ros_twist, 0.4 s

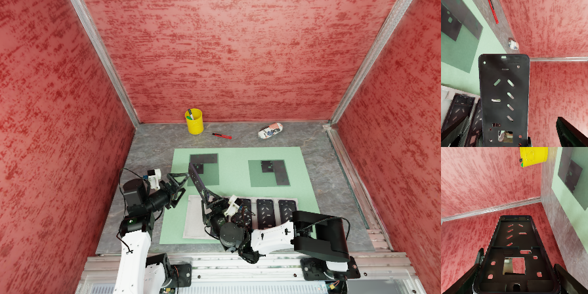R 225 141 176, 89 46 1, -9 19 -98, 74. L 269 219 208, 66 -69 -30, 14 -28 95, 94. Camera -86 87 883, 61 -1 -79, -4 -100 -2

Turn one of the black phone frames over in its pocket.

right_twist: {linear: {x: 0.000, y: -0.002, z: -0.001}, angular: {x: -0.01, y: 0.01, z: -0.02}}
right_gripper: {position: 0.067}
left_twist: {linear: {x: 0.000, y: 0.000, z: -0.001}, angular: {x: -0.01, y: -0.01, z: 0.00}}
left_gripper: {position: 0.094}
